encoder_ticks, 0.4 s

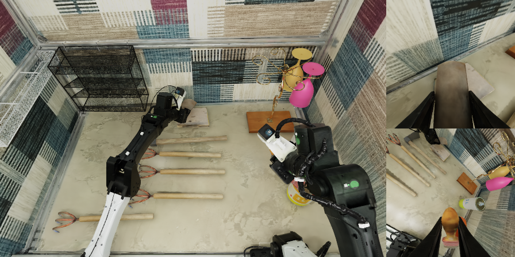R joints 6 54 85 -77 1 -33, 217 -287 333, 68 4 -73, 46 -80 38, 28. L joints -26 160 153 -26 8 5, 641 -27 95, 67 -49 -56, -58 -82 1, 59. Camera -88 -44 906, 60 -2 -80, -10 -99 -5
2115,2667,3018,1173,2060,1672,28,1757,3869,3784,1754,2143,2107,59

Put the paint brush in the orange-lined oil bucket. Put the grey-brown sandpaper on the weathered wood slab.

1812,2654,3015,1278,1819,1619,0,1751,3887,3786,1780,2150,2118,55
